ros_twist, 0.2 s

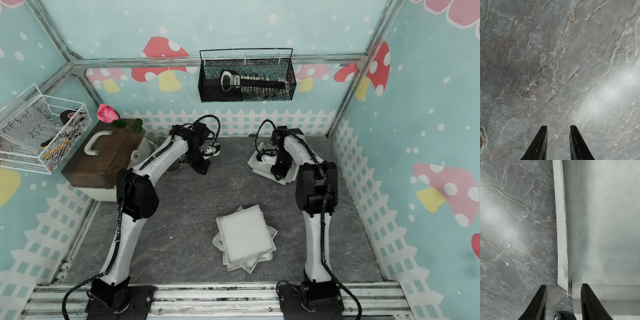R 452 -256 50, -1 0 -100, 87 -48 -1, 33. L 463 86 74, 10 -9 -99, -72 -70 -1, 20. Camera -53 -79 796, 62 0 -78, 0 -100 0

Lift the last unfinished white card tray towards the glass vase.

right_twist: {linear: {x: 0.000, y: 0.001, z: -0.036}, angular: {x: 0.00, y: 0.00, z: 0.00}}
right_gripper: {position: 0.035}
left_twist: {linear: {x: 0.000, y: 0.000, z: 0.000}, angular: {x: 0.00, y: 0.00, z: 0.00}}
left_gripper: {position: 0.020}
